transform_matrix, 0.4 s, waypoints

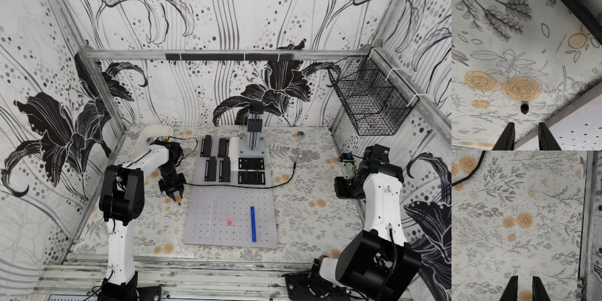R 242 -427 174, 34 -4 -94, -12 -99 0, 12. L 345 168 41, -27 -10 -96, 33 -94 1, 24. Camera -128 -11 869, 65 -3 -76, -7 -100 -2
right matrix: 0.935 -0.118 0.335 0.242 -0.113 -0.993 -0.036 -0.427 0.337 -0.004 -0.941 0.174; gripper: 0.012
left matrix: 0.905 0.332 -0.267 0.345 0.316 -0.943 -0.101 0.168 -0.285 0.007 -0.958 0.041; gripper: 0.024

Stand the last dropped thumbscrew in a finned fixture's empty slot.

right matrix: 0.935 -0.117 0.335 0.242 -0.112 -0.993 -0.036 -0.426 0.337 -0.004 -0.941 0.174
left matrix: 0.898 0.331 -0.289 0.340 0.316 -0.944 -0.097 0.170 -0.305 -0.004 -0.952 0.041; gripper: 0.025
